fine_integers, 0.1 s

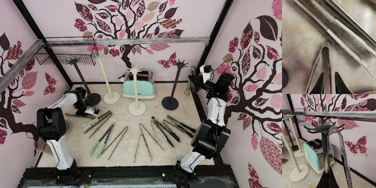R 455 -392 351, 74 67 -6, 67 -74 -1, 3. L 384 313 51, 0 0 -100, -98 18 0, 19. Camera -108 -95 883, 64 0 -77, -2 -100 -2
45496,-39224,35085,-18529,-6959,-17404,258,38369,31346,5067,-20143,24088,-2,1888

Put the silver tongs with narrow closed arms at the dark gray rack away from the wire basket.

45993,-39035,37377,-18082,-8079,-18364,0,38373,31354,5045,-20148,24088,2,1859
